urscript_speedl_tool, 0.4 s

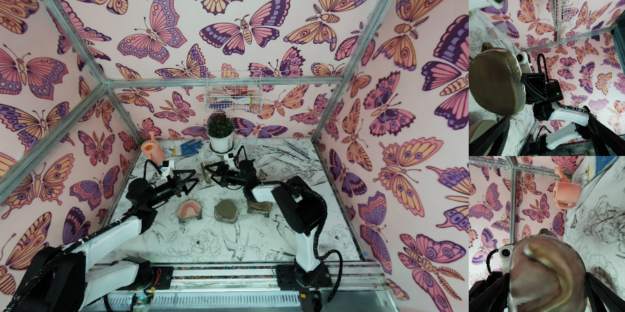R -119 629 424, -96 6 28, 9 99 10, 89. L -163 554 352, 86 -4 51, 9 -97 -21, 95. Camera 798, -1 77 64, 100 1 0

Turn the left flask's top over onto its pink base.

speedl(in_tool([0.009, -0.052, -0.004, 0.15, 0.10, -0.02]), a=5) # right
rq_move(94) # right
speedl(in_tool([-0.004, -0.028, 0.019, -0.01, 0.00, 0.00]), a=5) # left
rq_move(0) # left
